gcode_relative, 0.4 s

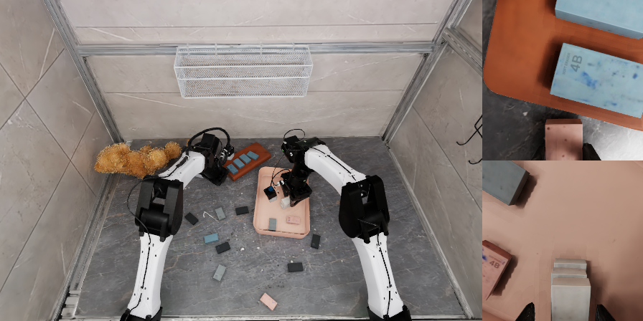R 419 -117 42, -8 13 -99, 92 39 -3, 43. L 529 137 18, 31 -24 -92, -60 -80 1, 23. Camera -122 55 885, 65 0 -76, -1 -100 -1

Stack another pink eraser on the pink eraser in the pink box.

T1 G91 G1 X-31.0 Y8.7 Z25.2 A-0.8 B-0.7 C-6.3 S43.7
T2 G91 G1 X2.6 Y-0.5 Z27.9 A-0.6 B-2.4 C0.0 S10.7
